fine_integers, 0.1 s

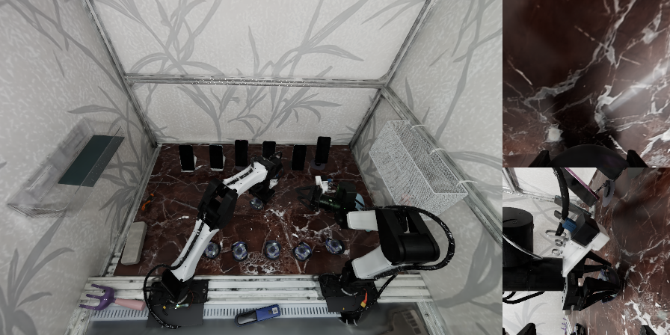R 324 -166 116, 50 83 -23, 6 -30 -95, 73. L 357 -10 27, 1 -1 -100, -70 -71 0, 57. Camera -122 76 854, 63 -5 -78, -4 -100 3
32415,-16593,11602,-18091,3046,-5339,7291,35697,-1042,2697,29041,-11926,223,5712

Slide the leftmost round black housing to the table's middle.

32491,-16608,11993,-17959,2935,-5308,7154,35642,-1387,2780,29219,-11618,72,5408
